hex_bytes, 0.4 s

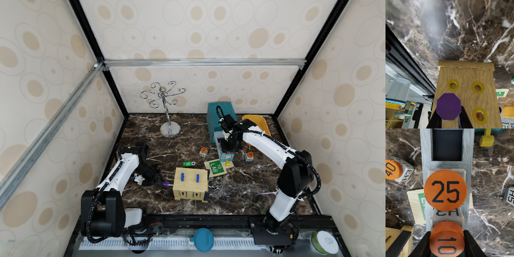R 187 730 464, -5 98 19, 99 3 10, 36. L -147 763 299, 51 85 -13, 10 10 99, 17. Camera 883, 0 76 65, 100 -1 0

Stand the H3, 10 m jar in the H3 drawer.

85E7C981E7F57D67FEBBF800800800800800800FFF
